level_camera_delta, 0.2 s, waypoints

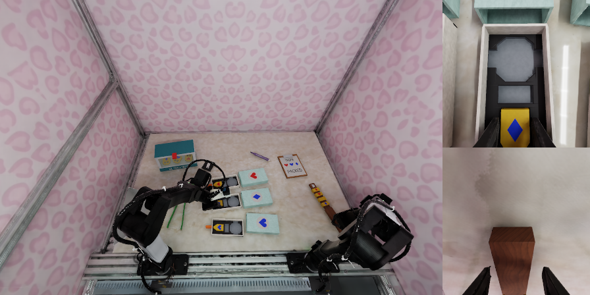R 533 862 275, -7 98 19, -96 -1 -29, 52. L -18 872 367, 57 82 8, 13 0 -99, 34. Camera 893, 0 77 64, 100 0 0

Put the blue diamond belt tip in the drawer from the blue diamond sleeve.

R503512504501500498499 L499497499499500502499
